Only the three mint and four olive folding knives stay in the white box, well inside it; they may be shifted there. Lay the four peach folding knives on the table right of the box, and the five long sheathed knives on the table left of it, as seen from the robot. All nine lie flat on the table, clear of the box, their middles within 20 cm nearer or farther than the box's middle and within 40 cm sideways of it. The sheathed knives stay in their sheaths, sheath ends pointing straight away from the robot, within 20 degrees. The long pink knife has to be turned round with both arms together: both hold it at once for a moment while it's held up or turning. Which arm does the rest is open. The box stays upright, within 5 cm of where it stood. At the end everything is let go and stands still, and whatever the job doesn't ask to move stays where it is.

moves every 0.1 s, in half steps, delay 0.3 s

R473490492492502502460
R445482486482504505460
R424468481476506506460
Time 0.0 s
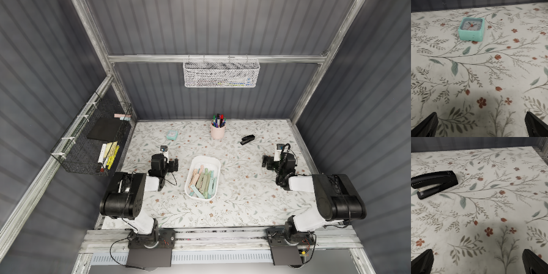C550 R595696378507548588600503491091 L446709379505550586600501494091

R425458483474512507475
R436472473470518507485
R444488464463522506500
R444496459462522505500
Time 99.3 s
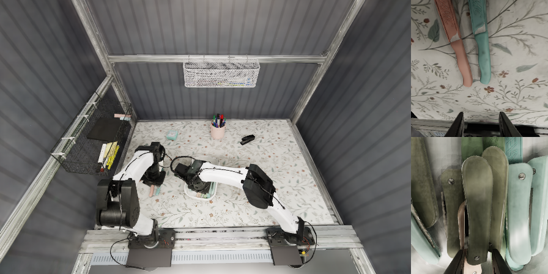C550 R496709340511598518595495470027 L435701331487599491599512488036

R501500497499500498479
R501500497499500498479
R497484499
R494470501
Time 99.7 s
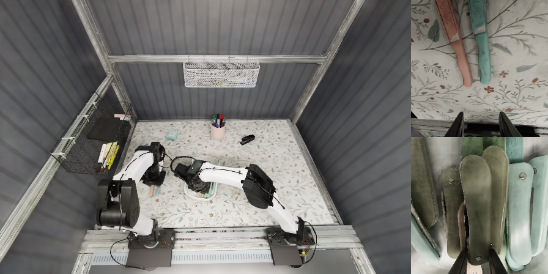C550 R496709340511598518595495470021 L435701331487599491599512488036

R488450511501500502490
R482434521502498508490
R469448544505496513490
R460470562504494516490
R462488561504494516490
R473516546503494510490
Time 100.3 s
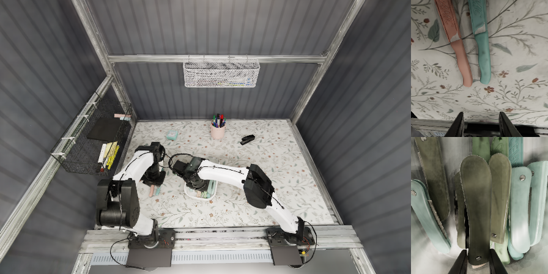C550 R494704341509598518595497470021 L435701331487599491599512488036

R478528530502494508490
R476528522504494507490
R478528518504496507490
R483514516504498507514
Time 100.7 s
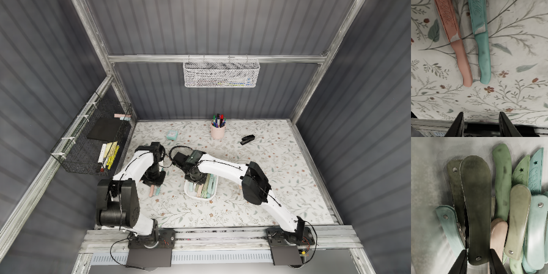C550 R491704349504598518596501471021 L435701331487599491599512488036

R489504513504500507506
R490498512503500505505
R491496509
R493494508
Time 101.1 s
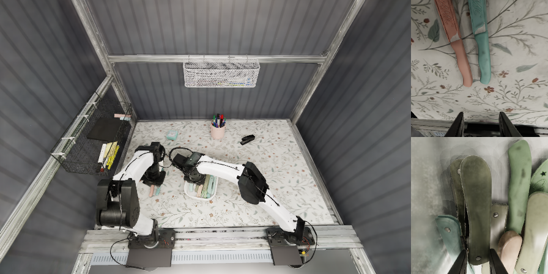C550 R489709350503598519596502473026 L435701331487599491599512488036

R493494508
R493494508
R496478505
R496464500
R495436491
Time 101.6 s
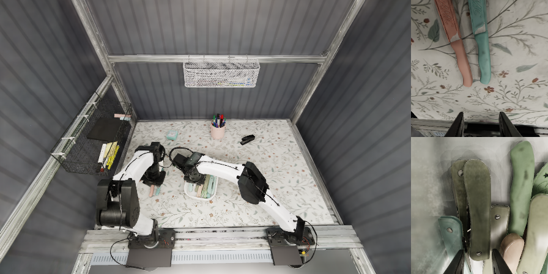C550 R489709351502598519596503473028 L435701331487599491599512488036

R500414482
R509418457498498496500
R519430438495498491500
R523442424494498489500
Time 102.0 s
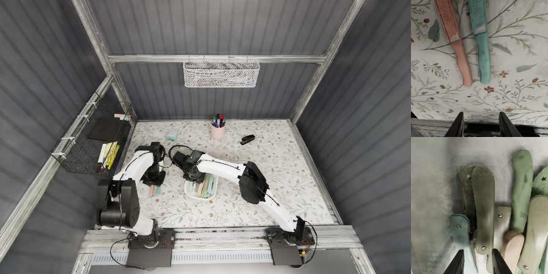C550 R488705352501598520596505473028 L435701331487599491599512488036

R515444440497500495500
R514442450499502498500
R517446459499504498500
R519454458
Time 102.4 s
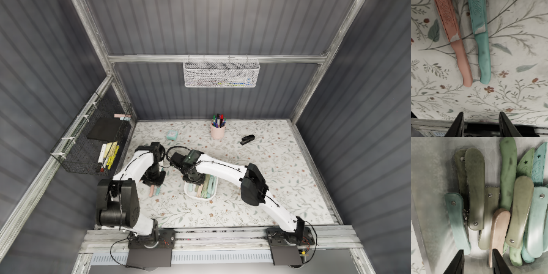C550 R489700345505598517597499475028 L435701331487599491599512488036

R518458461498504496500
R514458458
R510458463500502500500
R510458468500502500500
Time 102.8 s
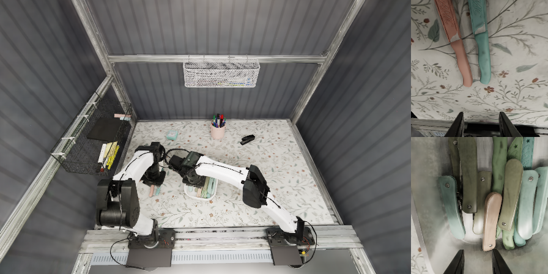C550 R490698341508598516597496475028 L435701331487599491599512488036

R511456469
R513458468
R510458472
R508460477
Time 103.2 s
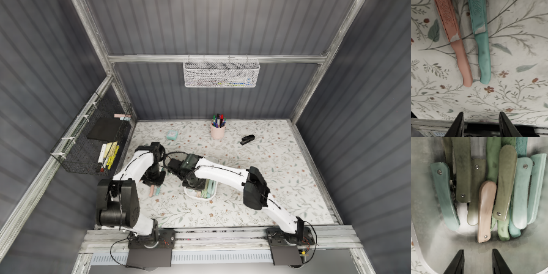C550 R491697337510598515597494476027 L435701331487599491599512488036

R507462483
R506464486
R506464486
R507466487
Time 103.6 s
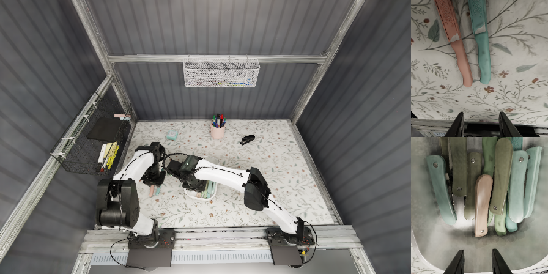C550 R491696335511598514597493476027 L435701331487599491599512488036

R507468487
R504478491
R504494495
R502506499
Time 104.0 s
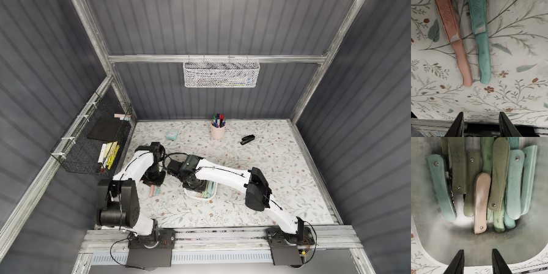C550 R492694334510598515597494475027 L435701331487599491599512488036

R501508502
R498506501
R498506501
R499506503
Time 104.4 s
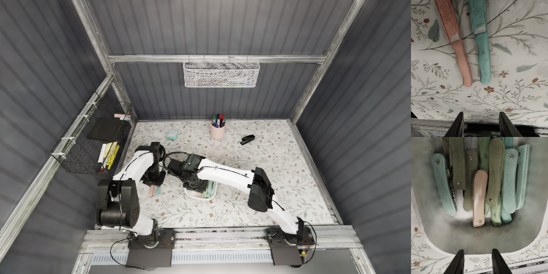C550 R492691333509598515597495474027 L435701331487599491599512488036

R498506501
R498506501
R498506501
R498506501
R498506501
R498506501
R498506501
R498506501
R498506501
R498504501
R498504501
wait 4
